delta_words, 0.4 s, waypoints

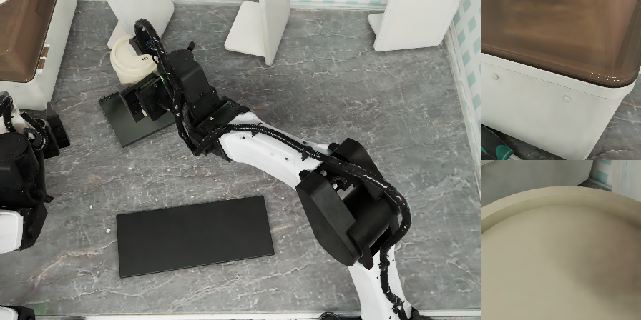R -133 721 462, -62 45 64, 72 1 69, 94. L -350 751 383, -32 30 90, 94 2 33, 94. Camera 851, 6 92 38, 100 -7 0

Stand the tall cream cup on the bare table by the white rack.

R left 3 down 6 away 5 tipright 1
